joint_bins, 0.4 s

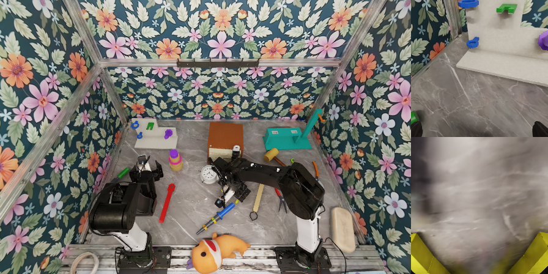R joints 47 114 77 -51 11 -91, 271 -64 16, 13 -12 -98, 67 74 0, 92. L joints 0 93 14 65 -19 -2, 366 357 91, 92 32 -25, 31 -95 -6, 93. Camera -119 66 889, 64 1 -77, 0 -100 -1

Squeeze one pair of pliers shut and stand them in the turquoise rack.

128 128 128 129 128 128 139 128 128 128 128 128 128 255
